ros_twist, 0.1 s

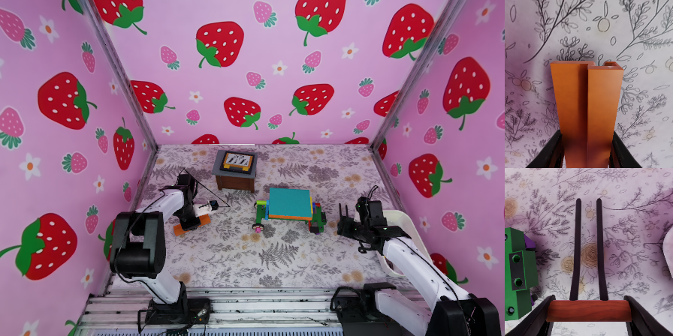R 254 -294 73, 52 0 -85, -25 -96 -15, 67. L 296 304 36, 7 4 -100, -91 -42 -8, 41. Camera -122 61 885, 64 0 -77, -1 -100 -1

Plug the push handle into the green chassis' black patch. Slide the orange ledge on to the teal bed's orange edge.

right_twist: {linear: {x: 0.005, y: 0.025, z: 0.037}, angular: {x: 0.36, y: 0.24, z: -0.24}}
right_gripper: {position: 0.027}
left_twist: {linear: {x: 0.018, y: -0.029, z: 0.007}, angular: {x: 0.15, y: -0.24, z: -0.19}}
left_gripper: {position: 0.000}
